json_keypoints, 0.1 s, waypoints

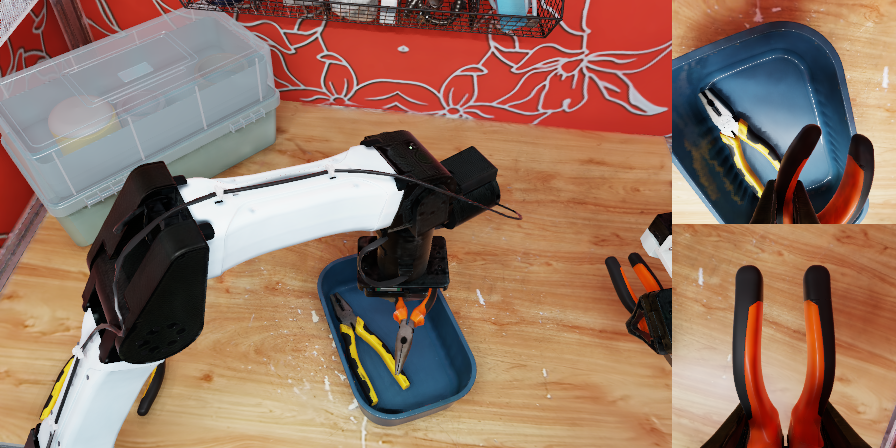R 260 -346 138, 39 12 -91, 32 -95 1, 46. L 275 -39 114, 12 -4 -99, 10 -99 5, 13. Camera -109 1 724, 62 7 -78, 13 -99 1
{"right": {"points": [213.7, -361.3, 247.4, 249.5, -315.1, 137.5, 270.5, -377.7, 137.8]}, "left": {"points": [260.6, -33.7, 232.7, 276.4, -55.1, 114.5, 273.2, -22.5, 112.7]}}

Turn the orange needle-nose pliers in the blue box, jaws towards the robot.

{"right": {"points": [214.2, -360.8, 247.2, 257.1, -335.0, 137.6, 264.2, -356.0, 137.7]}, "left": {"points": [261.1, -37.6, 230.4, 285.9, -41.7, 112.7, 277.1, -23.7, 111.9]}}
